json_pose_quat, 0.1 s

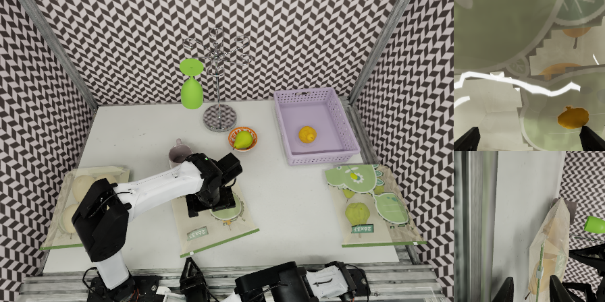R 57 106 34, 92 23 -32, 30 13 95, 31. L 211 43 80, -1 0 -100, 22 -98 -1, 92. Camera -88 -14 861, 55 0 -83, -2 -100 -2
{"right": {"position": [0.057, 0.106, 0.034], "rotation": [0.371, 0.482, 0.654, 0.451], "gripper": 0.031}, "left": {"position": [0.211, 0.043, 0.080], "rotation": [0.002, -0.994, -0.109, 0.003], "gripper": 0.092}}

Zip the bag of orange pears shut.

{"right": {"position": [0.044, 0.086, 0.062], "rotation": [0.367, 0.488, 0.648, 0.455], "gripper": 0.045}, "left": {"position": [0.200, 0.054, 0.055], "rotation": [0.039, -0.994, -0.101, 0.027]}}
